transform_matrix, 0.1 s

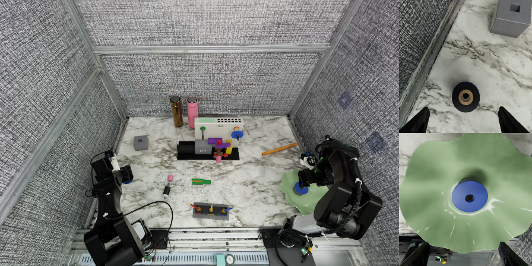R 189 -430 131, -9 -2 -100, 7 -100 1, 78. L 270 451 109, 61 23 -76, 35 -94 0, 79. Camera -118 64 887, 63 0 -78, -1 -100 -1
right matrix: 0.994 0.069 -0.086 0.189 0.068 -0.998 -0.017 -0.430 -0.087 0.011 -0.996 0.131; gripper: 0.078
left matrix: 0.710 0.349 0.612 0.270 0.262 -0.937 0.231 0.451 0.654 -0.004 -0.757 0.109; gripper: 0.079

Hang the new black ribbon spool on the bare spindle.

right matrix: 0.994 0.069 -0.087 0.189 0.068 -0.998 -0.016 -0.430 -0.088 0.010 -0.996 0.130; gripper: 0.079
left matrix: 0.714 0.331 0.617 0.270 0.247 -0.944 0.221 0.451 0.655 -0.005 -0.756 0.097
